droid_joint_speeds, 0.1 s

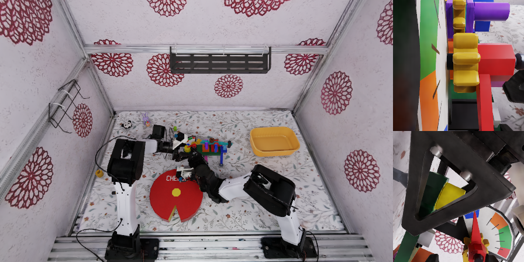R joints 56 119 56 52 42 -104, 372 60 117, 96 25 -14, 3 41 91, 37. L joints -8 127 76 -7 71 57, 418 83 70, 3 -96 -27, -100 -3 -1, 60. Camera -129 61 885, 64 -1 -77, -1 -100 0

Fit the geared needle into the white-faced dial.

[0.04, -0.06, -0.06, 0.02, 0.05, 0.00, 0.57, -0.03, 0.03, 0.08, -0.10, 0.05, 0.08, 0.45]
